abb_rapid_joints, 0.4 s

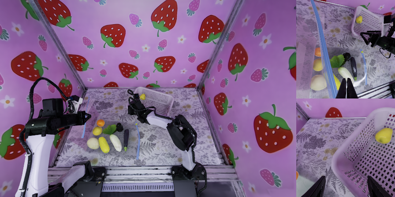R joints 44 112 76 0 12 26, 423 47 142, 72 39 -57, 31 -92 -24, 69. L joints 7 59 79 -73 25 0, 239 265 318, 59 -35 -72, -14 -93 34, 3. Camera -110 -59 900, 63 -1 -78, -1 -100 0
T_ROB_R: MoveAbsJ [43.9,112.3,76.4,0.3,11.9,25.7], vmax, fine, tool0;
T_ROB_R: g_MoveTo 69.3;
T_ROB_L: MoveAbsJ [6.8,58.9,79.2,-72.6,24.9,-0.3], vmax, fine, tool0;
T_ROB_L: g_MoveTo 2.8;

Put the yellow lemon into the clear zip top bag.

T_ROB_R: MoveAbsJ [38.8,118.9,79.5,5.6,14.7,34.2], vmax, fine, tool0;
T_ROB_R: g_MoveTo 69.2;
T_ROB_L: g_MoveTo 0.0;
